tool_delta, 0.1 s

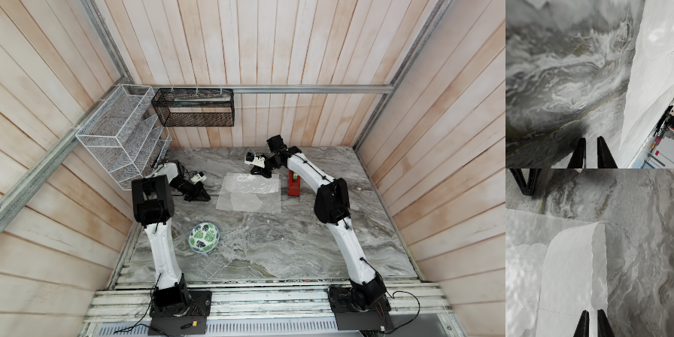R 2 713 558, -72 68 11, 6 -10 99, 9. L -218 783 452, 68 73 -8, 73 -68 1, 9. Camera 800, 0 78 63, 100 0 0

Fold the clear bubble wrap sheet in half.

R503513510497505494499 L503528475495505503501
